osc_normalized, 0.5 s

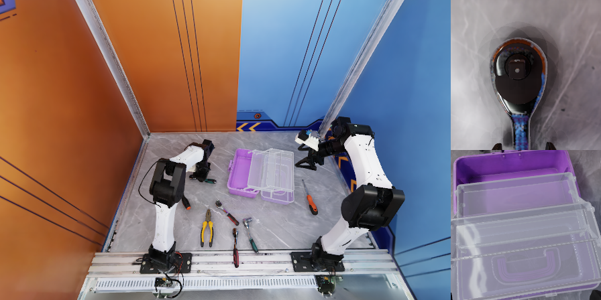R 350 -256 253, 25 63 -74, 93 -38 0, 93. L 393 190 21, 4 9 -100, 97 -26 2, 29. Camera -142 63 873, 65 0 -76, -1 -100 -1

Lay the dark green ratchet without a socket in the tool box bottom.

[0.000, 0.000, 0.000, 0.000, 0.000, 0.000, -0.99, 0.000, 0.000, 0.003, 0.000, 0.000, 0.000, 0.36]
